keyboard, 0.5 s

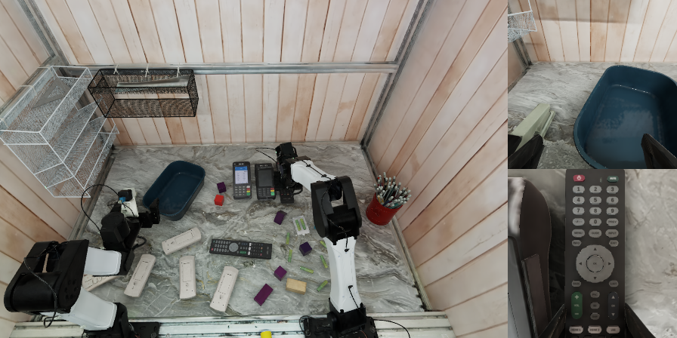R 115 868 643, -2 92 39, 100 0 5, 50. L -385 782 512, 1 22 98, 100 -3 0, 93. Camera 891, -1 77 64, 100 1 0

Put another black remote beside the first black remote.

R> r5 z15
